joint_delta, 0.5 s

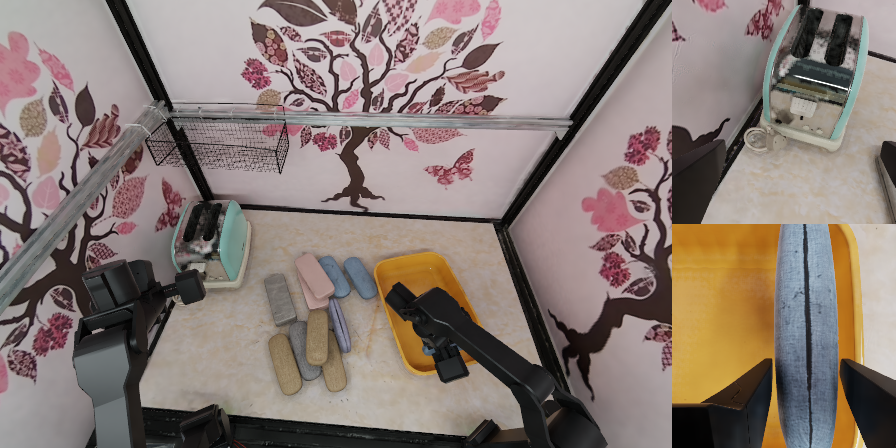R joints 37 87 68 -81 25 114, 219 -228 132, 13 -43 -89, -96 -28 -1, 35. L joints 25 54 73 -57 1 1, 242 411 316, 73 31 -61, 39 -92 0, 86. Camera -43 18 885, 64 4 -77, 6 -100 0

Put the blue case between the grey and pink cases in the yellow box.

R498510437575500498485 L500500500500500500501
